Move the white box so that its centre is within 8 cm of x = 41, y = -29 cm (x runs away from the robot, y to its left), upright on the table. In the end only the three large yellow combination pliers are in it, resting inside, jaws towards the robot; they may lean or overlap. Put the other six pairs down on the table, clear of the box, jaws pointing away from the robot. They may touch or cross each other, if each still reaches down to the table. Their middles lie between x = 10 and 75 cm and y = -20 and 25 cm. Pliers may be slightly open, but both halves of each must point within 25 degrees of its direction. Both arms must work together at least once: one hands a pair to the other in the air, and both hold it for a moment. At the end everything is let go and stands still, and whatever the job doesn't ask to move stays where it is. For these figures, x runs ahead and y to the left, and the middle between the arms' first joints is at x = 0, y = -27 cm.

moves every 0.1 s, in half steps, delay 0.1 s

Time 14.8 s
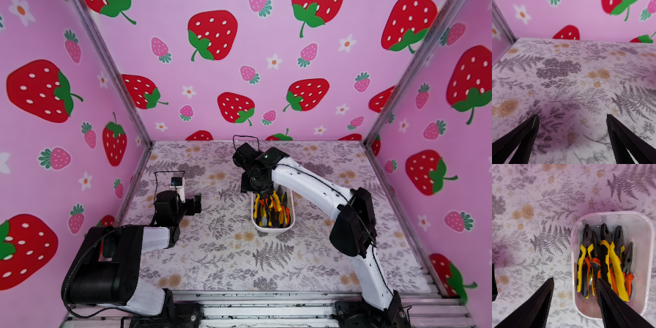C551 R511670352491595530599512493065 L440686356505551586600495498093

R565500472470520568500
R536524480480514559500
R526538483485508548500
R512538487494502532500
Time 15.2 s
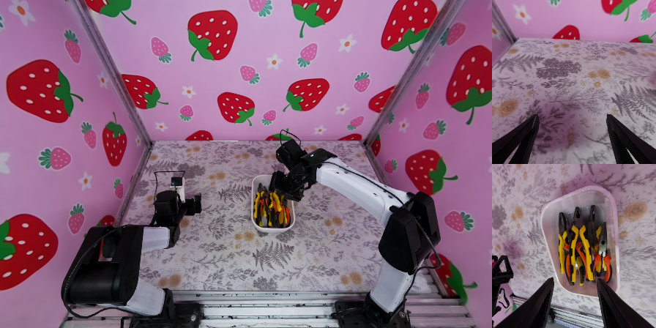C551 R528669347472594520592532478065 L440686356505551586600495498093

R510530495500500521500
R500514506504500514500
R497504510505498510500
R495500509505498506500
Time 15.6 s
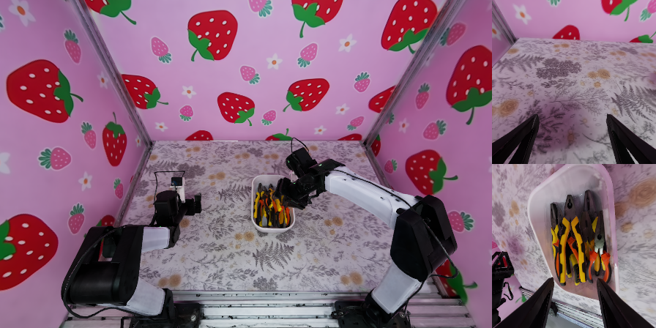C551 R531675343461591516587542474065 L440686356505551586600495498093

R498502506
R501504504
R501504503
R501504503
R501506503
R501504503
R501504503
R501506503
R501506503
R501506503
R501506503
R501506503
R501506503
